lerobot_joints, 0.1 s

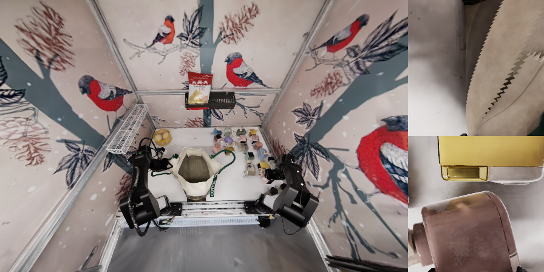R joints -35 68 42 -54 -5 -33, 178 -410 78, 17 -1 -98, -3 -100 1, 57. L joints 21 71 58 -74 37 18, 221 280 174, 25 -53 -81, -4 -84 54, 10. Camera -120 59 884, 65 -1 -76, -2 -100 0
{"right_j1.pos": -34.9, "right_j2.pos": 67.8, "right_j3.pos": 41.7, "right_j4.pos": -54.0, "right_j5.pos": -5.1, "right_j6.pos": -33.0, "right_grip.pos": 62, "left_j1.pos": 20.5, "left_j2.pos": 70.7, "left_j3.pos": 58.3, "left_j4.pos": -73.5, "left_j5.pos": 36.7, "left_j6.pos": 17.8, "left_grip.pos": 11}

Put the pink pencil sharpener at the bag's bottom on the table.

{"right_j1.pos": -34.3, "right_j2.pos": 67.5, "right_j3.pos": 39.6, "right_j4.pos": -50.3, "right_j5.pos": -7.8, "right_j6.pos": -33.8, "right_grip.pos": 19, "left_j1.pos": 20.5, "left_j2.pos": 70.7, "left_j3.pos": 58.3, "left_j4.pos": -73.5, "left_j5.pos": 36.7, "left_j6.pos": 17.8, "left_grip.pos": 5}
